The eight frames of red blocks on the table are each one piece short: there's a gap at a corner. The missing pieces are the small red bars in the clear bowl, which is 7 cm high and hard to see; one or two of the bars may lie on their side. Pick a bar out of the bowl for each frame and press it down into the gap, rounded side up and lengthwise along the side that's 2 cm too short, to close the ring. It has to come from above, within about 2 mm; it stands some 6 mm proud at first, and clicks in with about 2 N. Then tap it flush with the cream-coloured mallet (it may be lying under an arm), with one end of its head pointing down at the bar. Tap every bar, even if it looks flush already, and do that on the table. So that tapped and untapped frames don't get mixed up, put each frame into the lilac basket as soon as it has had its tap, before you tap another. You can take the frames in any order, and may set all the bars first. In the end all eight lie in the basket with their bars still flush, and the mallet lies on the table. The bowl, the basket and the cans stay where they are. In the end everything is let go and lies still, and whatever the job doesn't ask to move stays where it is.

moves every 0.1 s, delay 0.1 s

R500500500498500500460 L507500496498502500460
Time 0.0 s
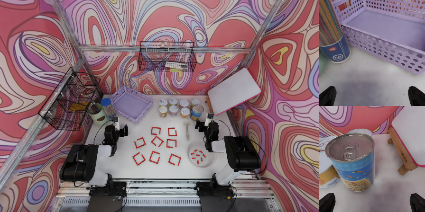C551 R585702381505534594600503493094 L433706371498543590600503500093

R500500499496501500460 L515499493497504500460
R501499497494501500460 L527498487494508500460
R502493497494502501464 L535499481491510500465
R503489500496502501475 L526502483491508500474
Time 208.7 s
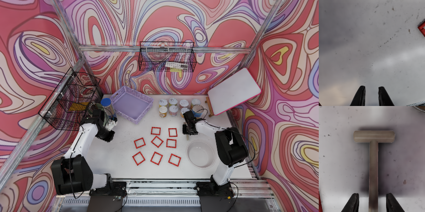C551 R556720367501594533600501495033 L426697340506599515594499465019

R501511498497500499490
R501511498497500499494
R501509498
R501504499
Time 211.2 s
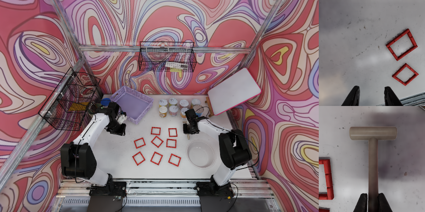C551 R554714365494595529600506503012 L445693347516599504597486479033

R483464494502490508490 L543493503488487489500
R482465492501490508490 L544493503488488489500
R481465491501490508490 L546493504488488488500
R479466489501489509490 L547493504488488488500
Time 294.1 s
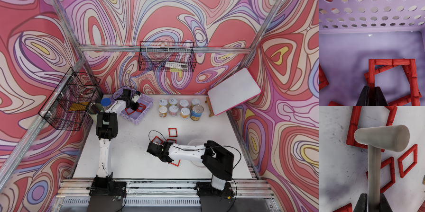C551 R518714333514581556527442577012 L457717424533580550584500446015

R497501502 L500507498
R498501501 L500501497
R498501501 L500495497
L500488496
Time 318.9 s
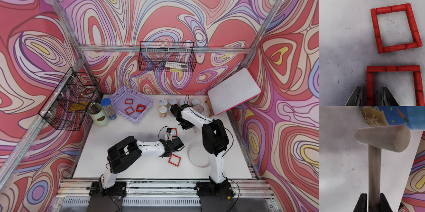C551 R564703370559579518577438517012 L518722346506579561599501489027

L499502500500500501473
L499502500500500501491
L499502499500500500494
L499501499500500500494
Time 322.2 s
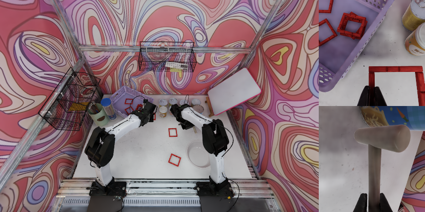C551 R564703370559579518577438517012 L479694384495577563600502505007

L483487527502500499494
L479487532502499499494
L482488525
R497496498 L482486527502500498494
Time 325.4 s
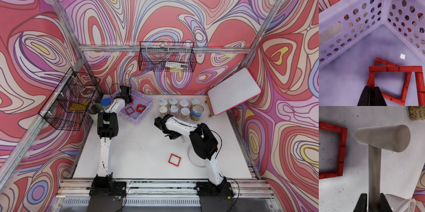C551 R542709356558578524575438522012 L429713437475572564594503534007

R498510494 L498505508503503498494
R498510494 L499505508503503498494
R498510494 L499507507503503499494
R498510494 L499507506502502499494
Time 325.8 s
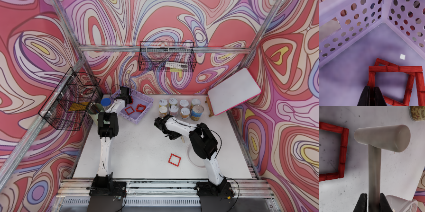C551 R542711356557578524575438522012 L428715437475572565594502534007

R499509493 L499504506502502499494
R499508493 L499500506502502499494
R499507494 L499497507503502499494
R498506494 L499496507503502499494
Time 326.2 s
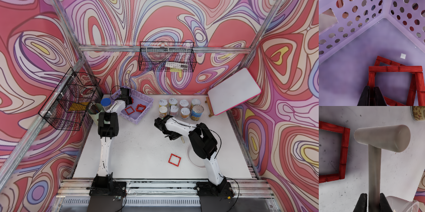C551 R542711356558578524575438522012 L428718437475572564594503534007

R498506494 L499496507503502499494
R498505494 L499496506503502499494
R499504496 L499497505
R499502498 L500497503
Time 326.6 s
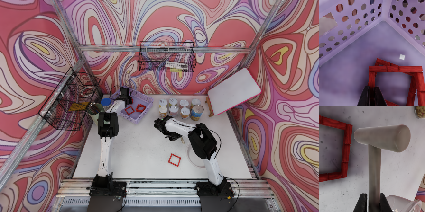C551 R542713355557579523576438522012 L428717438476571566594501533007

L501498502
hold
hold
hold
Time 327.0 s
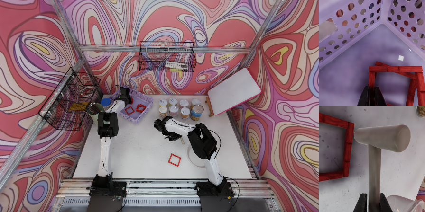C551 R541713355557579523576439522012 L428717439477571567595500532007

hold
R499500501 L500499500499500500517
R498501501 L500499500500500500517
R498502501 L501496499499500500513
R497501501 L502493498
R497500502 L505488496
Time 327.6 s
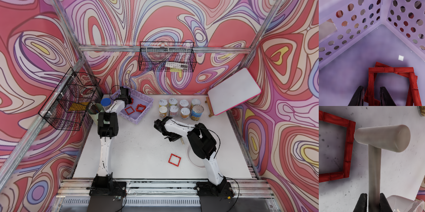C551 R542714354558578522575438522012 L428716439477571567595500532022

R498500502 L508483495
R498500502 L513477491
R498500502 L518469488
R498500502 L527460484502500500506
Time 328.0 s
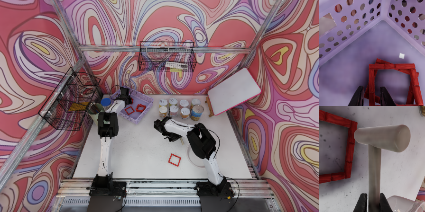C551 R541714354558578522575438522012 L429717438477573565595502531022

R499501502 L533452479503499500506
L524456483504498500500
L523459482503498500500
R499501501 L523465479501499500500
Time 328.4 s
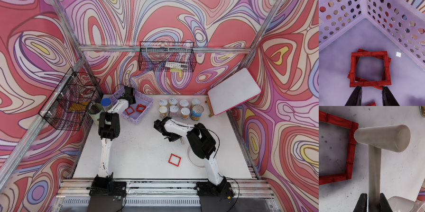C551 R541715355558579523576438522012 L440710434480572566596501528027

L516473480
L520471478500500500500
R500501500 L527468476500502499500
L521470478
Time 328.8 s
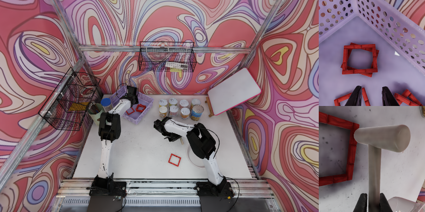C551 R541715355557579523576438522012 L446707430481573566596502527027

R500501500 L525468477500502499500
R500502500 L527469475499503499500
L520474478
R501502500 L524474476498502499500
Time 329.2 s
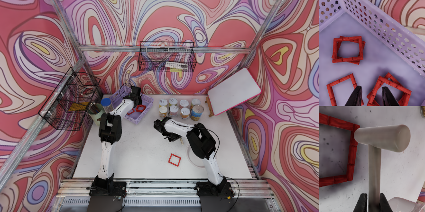C551 R541715355557579523576439522012 L455702425485574565598501522027

R501502499 L528475473498503499500
R501502499 L521477476
R501502499 L525475474499503499500
R501502499 L527474473499503499500
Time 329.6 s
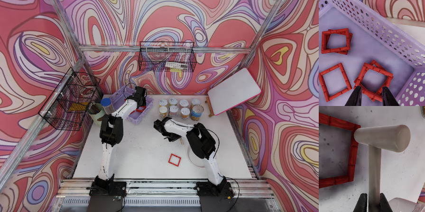C551 R541716355557579523576439522012 L464699420488576564599501516027

R501502499 L520477476
R501502499 L523477474498503500500
R500502500 L526477472498504500500
L518479476498503500500
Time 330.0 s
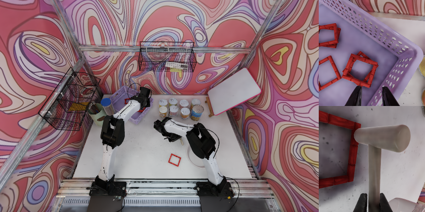C551 R541716355557579523576438522012 L473697415492577563599501511027

R500507497498500501490 L522477476498504499500
R500511495496500501490 L522477476498504499500
R500511495496500501490 L518477479499503498500
R499509496496500501490 L518474481
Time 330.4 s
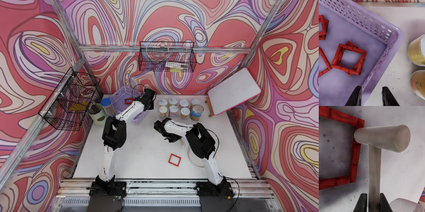C551 R541718354557579522576439522012 L480698409494580559600503505027

R500500500500500500490 L500500500500500500500
L500500500500500500500
L498499501
hold
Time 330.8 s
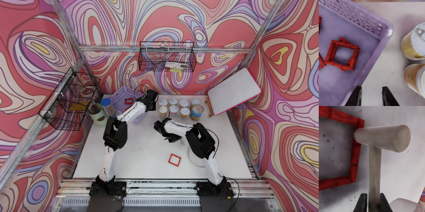C551 R541718354557579522576439522012 L483697407496581559600503503027

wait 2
R500495500
R500490500
R498480503
R496471505
R499458507
R504451505
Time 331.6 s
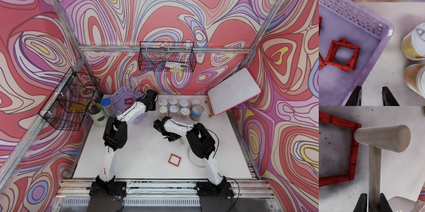C551 R540714355557579522576439522012 L483697407496581559600503503027

R510449502
R519447500 L500497495
R529445500 L501495490
R535446499 L502494486
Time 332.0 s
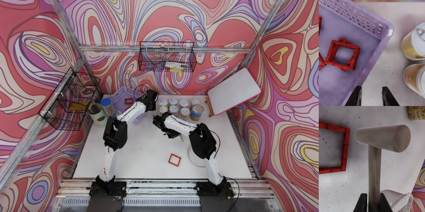C551 R541705356557579521576439523012 L483698407496581559600503503027

R539450501 L504493477
R542457502 L506487471
R543463504500497497490 L509481468504499498500
R543467509500497497490 L514480465506499498500
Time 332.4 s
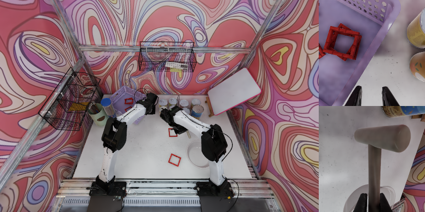C551 R551693357556581520578441521012 L483702400494584554600505502027

R542469513501497497490 L516484463506498498500
R541471517501496498490 L516489460505498498500
R531475514502496498490 L512490472505497498500
R526476518503496499490 L513492474505497498500
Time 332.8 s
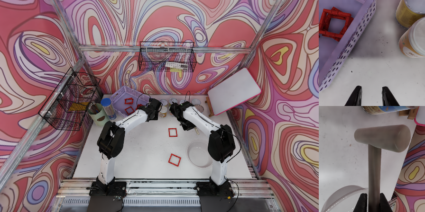C551 R563688360557581517577441522012 L488701387496583555600505500027

R523477523504496499490 L516493473506496498500
R525476529505496500490 L519496467505496498500
R521477526506497500490 L516493473505497498500
R518482525505497499490 L520494477505497497500
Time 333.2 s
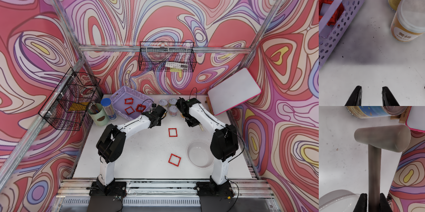C551 R570685366556581517578441523012 L494704378496583556600505500027

R514485524504497498490 L522495478505496497500
R515486528504497498490 L526499475505496498500
R513488523503498498490 L521499479504496499500
R513489520503499498490 L523505482503496499500
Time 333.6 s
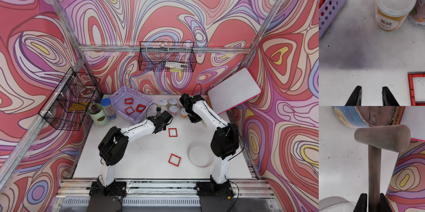C551 R574683371555581519578441523012 L503704371498581558600503500027

R511488518503498498490 L525510486502496500500
R512488519503498498490 L530514487502496501500
R511488516503499498490 L525511489501496501500
R509489514503499498490 L527509490501497501500
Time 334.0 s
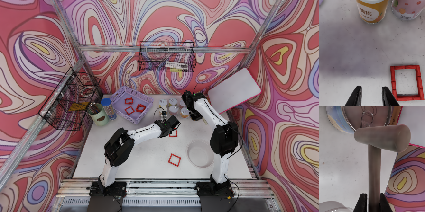C551 R576683375556581519577441524012 L513707367499581559600501500027

R507489511503499498490 L528509494501496501500
R507489510503499498490 L531511496502496502500
R508489509503499498490 L523512495501496503500
R508490508503500498490 L519512493501497504500
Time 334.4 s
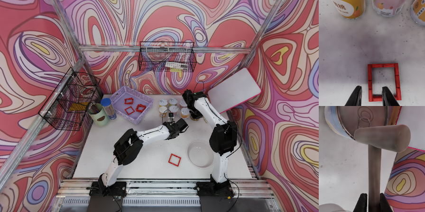C551 R577683377555581519577441524012 L524710366501580560600498501027

R507490507503500498490 L514510496500497504500
R506490507503500499490 L513508499501497503500
R506490506503500499490 L509509499501497503500
R506490506503499499490 L506508496500498504500
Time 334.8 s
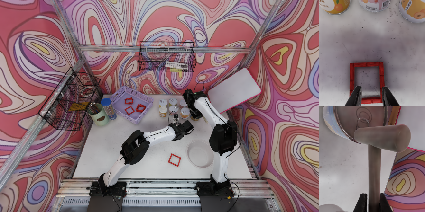C551 R577683378555581519577441524012 L532713366500580560600498502027

R505492505503499498490 L505507495500499504500
R503494503 L505506496501499504500
R501495502 L504506496501498504500
R500496501 L504507496501498504500
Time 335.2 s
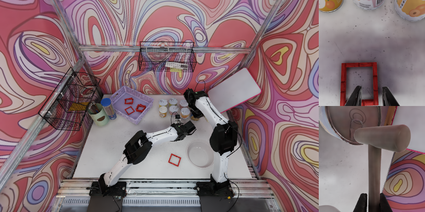C551 R579681379557580520576440524012 L535714366500580560600498502027

R499496501 L504507496500498504500
R499496500 L501506496500499504500
R499497500 L499504496500499504500
R499497500 L496503495501499504500
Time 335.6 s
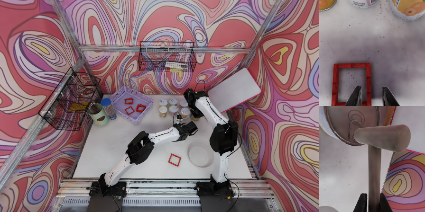C551 R579681379557579521576439524012 L537715366500580560600498502027

R499497500 L496503495501499504500
R499497499 L497503496501499504500
R499497499 L497503496501499503500
R500497499 L497503496500499503500
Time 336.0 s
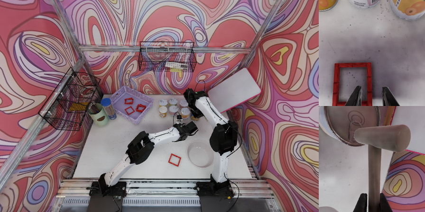C551 R579681379557579521576439524012 L537715366499580560600499503027

R500498499 L497503497
L497502499
hold
hold
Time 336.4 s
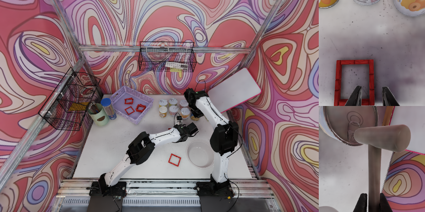C551 R579680379557579522576439524012 L536716365497580560600502503027

hold
L501499501
hold
hold
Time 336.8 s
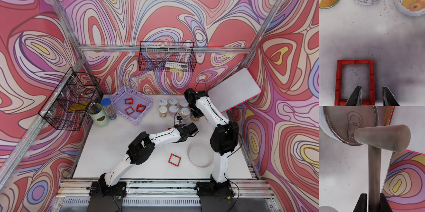C551 R579680379557579522576439524012 L536716365496580560600502503027

hold
R504498504 L500505500
R507496508 L500510499
R507495510 L500512499
R508497510 L499514499
R507503508496500500490 L498515498
R506507507495500499490 L499515498
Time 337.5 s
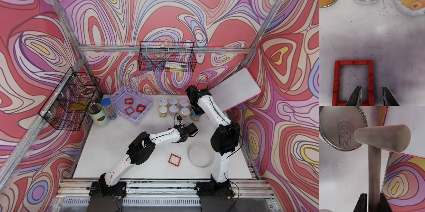C551 R580676382556579525577439520012 L536717365497580561600501503027

R506510507494500499490 L499514498
R505511505494500499490 L499512499
R504512504494500499490 L498513498
R502512502495500500490 L499513498
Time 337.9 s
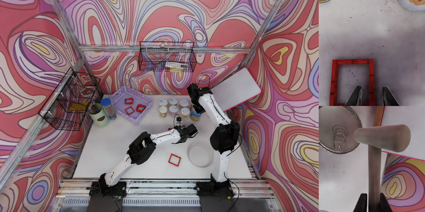C551 R582674384556579525576439521012 L536720365497580560600502503027

R501513502495500500490 L498512498
R501513502495500500490 L499510498
R501513502495500500490 L498508498
R501512501496500500490 L499507498
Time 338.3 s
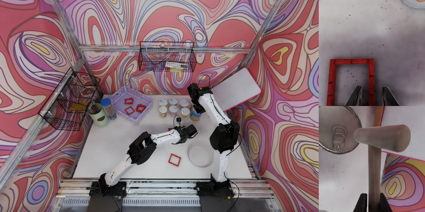C551 R582676384557579523576439522012 L536721365497580560600502503027

R500507500 L498507498
R499503499 L498507498
R499501499 L498506498
L500503499
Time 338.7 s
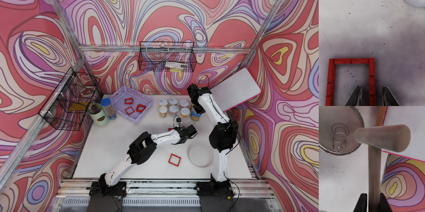C551 R582677384557579522576439523012 L536722365496580560600502503027

hold
hold
hold
hold
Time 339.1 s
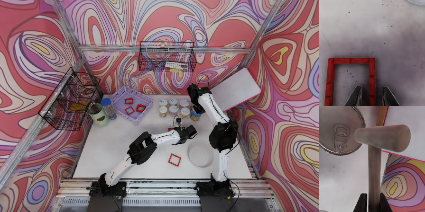C551 R582677384556580522576440523012 L536723365497580560600501503027

hold
hold
L500502499
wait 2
L500501500500499500473
L500500500500499500473
L499500500500500500490
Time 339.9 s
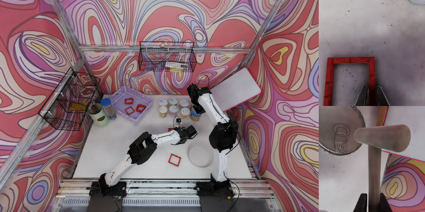C551 R582677384556580522576440523012 L536723365497580560600501504009

L499500500500500500494
L499500500500500500494
L500500500500500500494
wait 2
L500491500
L500483500
L497468502
L496454503
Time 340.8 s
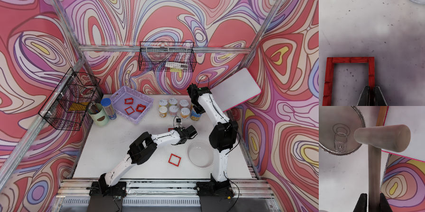C551 R582677384556580522576440523012 L536723364496580560600502504007

L498451504
L494442507502500497494
L488436510502500497494
L484429514502500497494
